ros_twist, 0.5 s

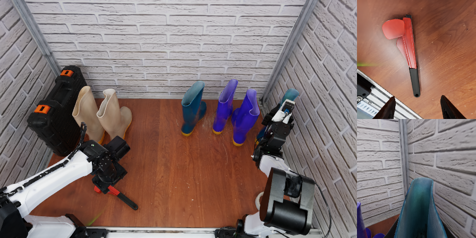R 422 -483 291, 85 -51 12, -51 -86 0, 39. L 178 186 117, 3 2 -100, 78 -63 1, 59. Camera -114 -58 892, 62 -1 -78, 0 -100 1

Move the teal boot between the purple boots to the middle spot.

right_twist: {linear: {x: -0.001, y: 0.000, z: 0.002}, angular: {x: 0.00, y: 0.00, z: 0.00}}
right_gripper: {position: 0.000}
left_twist: {linear: {x: -0.009, y: -0.002, z: -0.032}, angular: {x: -0.01, y: 0.02, z: 0.04}}
left_gripper: {position: 0.058}
